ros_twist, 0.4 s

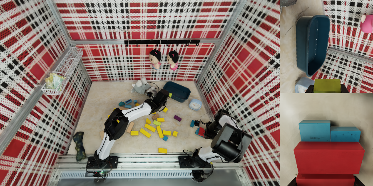R 177 -443 35, -1 0 -100, 87 -50 -1, 59. L 427 -141 192, 79 -45 -43, 42 -13 90, 29. Camera -119 52 888, 63 0 -78, 0 -100 -1

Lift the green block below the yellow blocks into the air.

right_twist: {linear: {x: 0.001, y: 0.001, z: 0.000}, angular: {x: 0.00, y: 0.00, z: 0.00}}
right_gripper: {position: 0.048}
left_twist: {linear: {x: 0.001, y: 0.000, z: -0.002}, angular: {x: 0.00, y: 0.00, z: 0.00}}
left_gripper: {position: 0.018}
